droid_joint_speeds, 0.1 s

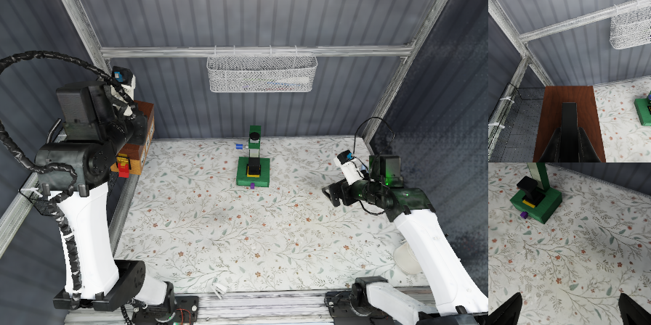R joints 2 61 62 -47 -16 -16, 295 -247 244, 64 30 -70, 42 -91 -1, 92. L joints -4 87 139 -75 -10 14, 327 315 519, 91 11 -39, 0 -96 -28, 14. Camera -122 54 880, 63 -1 -77, -2 -100 -1

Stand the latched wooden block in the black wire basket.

[0.00, 0.00, 0.00, 0.00, 0.00, 0.00, 0.00, 0.02, -0.02, -0.04, 0.02, 0.02, 0.01, 1.00]
